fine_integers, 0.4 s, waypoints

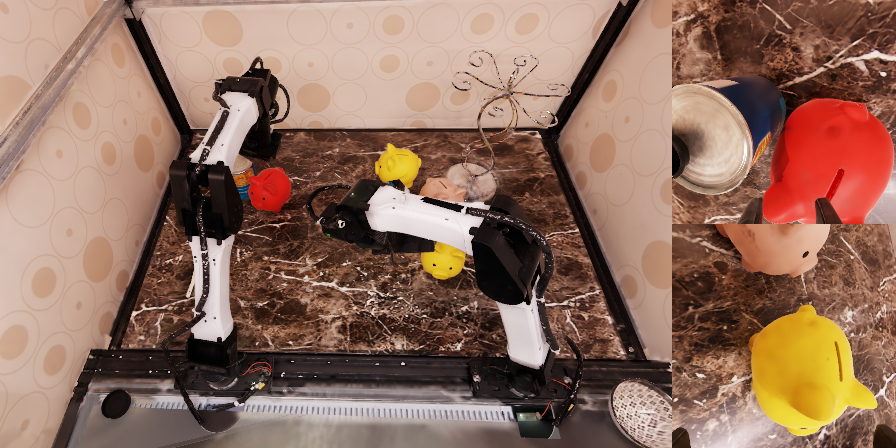R 259 -93 136, 39 -58 -72, -25 -81 53, 94. L 484 274 152, 23 18 -96, -16 -96 -22, 28. Camera -186 43 841, 56 4 -82, 3 -100 -3
25883,-9303,13573,24554,-1587,6084,9421,48393,27355,15180,-29047,2803,-3173,2834

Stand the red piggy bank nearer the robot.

24828,-10456,12879,23854,-866,5238,9500,44315,21899,14608,-25685,6248,-1522,9496
